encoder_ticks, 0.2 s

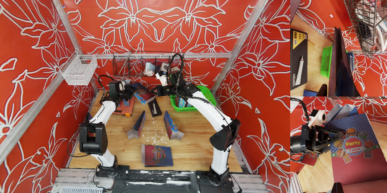R joints 37 111 119 -40 -25 21, 392 74 336, 37 80 -48, 61 -60 -52, 0. L joints -2 91 72 -6 37 -60, 461 197 269, 71 -62 -34, 10 -39 92, 27. Camera -151 72 881, 67 6 -74, 7 -100 -2
2466,3314,3398,1593,1761,2285,0,2029,3086,2863,1974,2473,1366,27

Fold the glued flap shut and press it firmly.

2468,3309,3382,1605,1764,2285,0,2030,3086,2863,1973,2470,1367,24
